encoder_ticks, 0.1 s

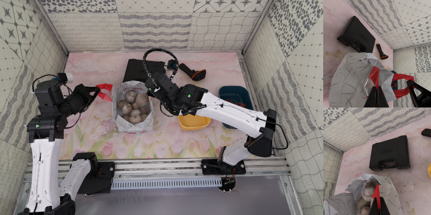R joints 64 84 86 -42 38 62, 268 3 309, 81 26 -53, -3 -88 -47, 4. L joints 3 42 60 -47 30 -47, 230 232 321, 77 -48 -42, 9 -57 82, 4. Camera -188 4 925, 49 -3 -87, -3 -100 1
2780,3005,3021,1568,2485,2749,4,2078,2522,2728,1510,2386,1508,4

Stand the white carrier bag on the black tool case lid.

2789,2991,3034,1624,2486,2775,0,2072,2517,2737,1525,2385,1506,0
